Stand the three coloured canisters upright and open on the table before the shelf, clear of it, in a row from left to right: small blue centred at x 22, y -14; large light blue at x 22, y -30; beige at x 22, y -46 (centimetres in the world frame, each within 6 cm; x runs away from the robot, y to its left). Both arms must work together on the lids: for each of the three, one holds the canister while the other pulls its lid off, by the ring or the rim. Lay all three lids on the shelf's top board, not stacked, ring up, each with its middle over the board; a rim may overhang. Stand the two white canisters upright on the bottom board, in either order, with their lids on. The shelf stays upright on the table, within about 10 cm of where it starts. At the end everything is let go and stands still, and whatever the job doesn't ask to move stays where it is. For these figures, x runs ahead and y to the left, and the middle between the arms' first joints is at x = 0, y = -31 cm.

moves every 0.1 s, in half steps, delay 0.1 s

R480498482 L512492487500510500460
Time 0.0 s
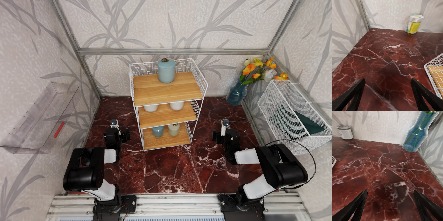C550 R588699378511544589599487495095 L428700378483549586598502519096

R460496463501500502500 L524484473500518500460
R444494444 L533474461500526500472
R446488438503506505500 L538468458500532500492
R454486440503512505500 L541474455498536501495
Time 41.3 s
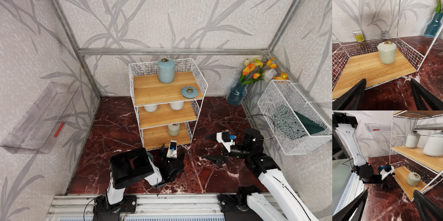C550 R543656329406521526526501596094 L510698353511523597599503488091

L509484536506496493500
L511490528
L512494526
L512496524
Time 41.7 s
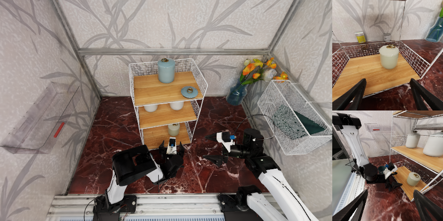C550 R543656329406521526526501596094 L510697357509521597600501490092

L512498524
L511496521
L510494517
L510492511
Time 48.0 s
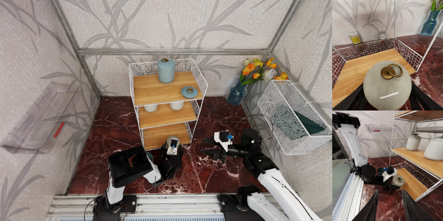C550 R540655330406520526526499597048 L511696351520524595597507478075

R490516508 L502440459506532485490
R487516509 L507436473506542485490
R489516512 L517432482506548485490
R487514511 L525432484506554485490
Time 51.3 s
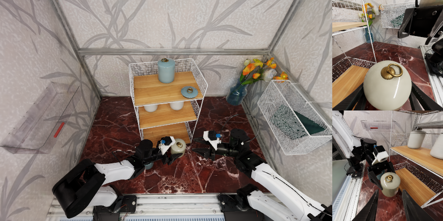C550 R531659333406521526527500596048 L516677338590521538538499408075

R442514518511498499500
R442512526513502497500
R451500531515504500500
R464486528518506503500
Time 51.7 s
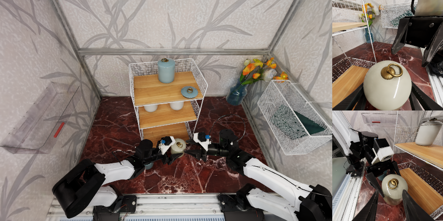C550 R521666334406526522523500597048 L516677338590521538538499408075

R470478527517506505500
R473472526515506506500
R475474524513504505500
R478476521511504505500
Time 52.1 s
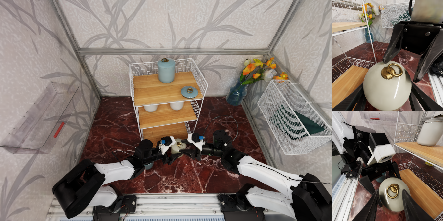C550 R517667336406525524524496597048 L516677338590521538539499408075

R481480518509502504500
R486484513507502506500
R489490512505502505500
R494496509
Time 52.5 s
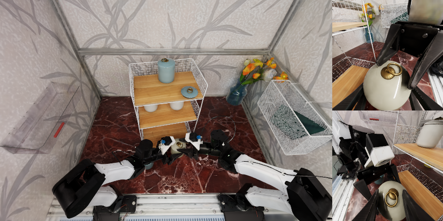C550 R515667337406523525525494597048 L516677338590521538539499408075

R496496507
R498496506
R499496504
hold
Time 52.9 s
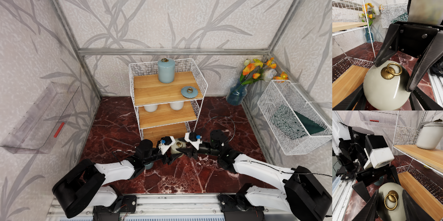C550 R514667338406522526525494597048 L516677338590521538539500408075

hold
hold
hold
hold
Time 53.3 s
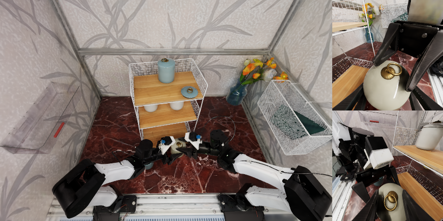C550 R514666338406521526525493597048 L516677338590521538539500408075

R500500500500500500460
R500502500501500498460
R500502500501500498472
R500504500501500498475
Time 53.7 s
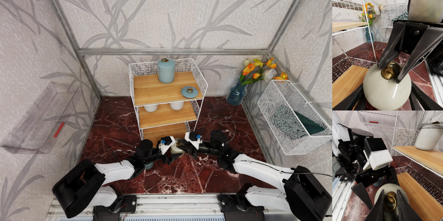C550 R514666338406521526526493596026 L516677338590521538539500408075

R500504500501498498475
R500504500501498498475
R500496500 L500506500
R500490500 L500512500
R500484500 L500516500
R500476500 L501520498
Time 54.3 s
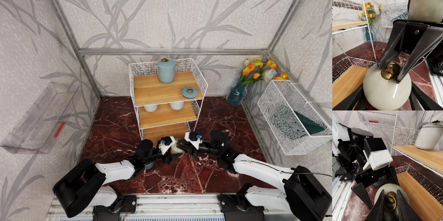C550 R514667338406523527526494596026 L517678339590521538539500408075

R499466498 L499520498
R499460498 L497526495
R497462495503496505490 L495526495
R495464495503494505490 L494528492
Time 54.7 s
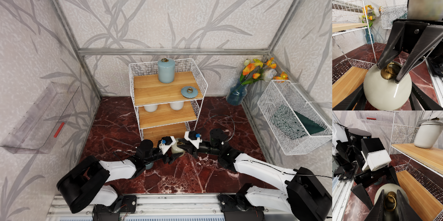C550 R515666339407525528527494596026 L517677339591518538539501408075

R495466495502494507490 L492530492495498505490
R493466494504494507490 L492530492495498505490
R496466493504494507490 L489530493494498507490
R495466495504494507490 L489530493494498507490
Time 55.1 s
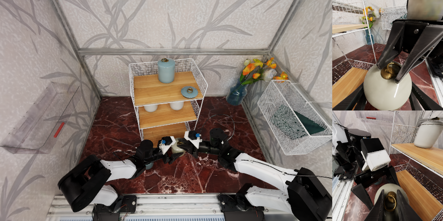C550 R515666339407525528527494596026 L517677339591517538539501408075

R495468495504496507490 L491530494492500506490
R495470497504496507490 L491530494492500506490
R496470499506498508490 L493530494492500508490
R496472501506500508490 L493530496492498508490
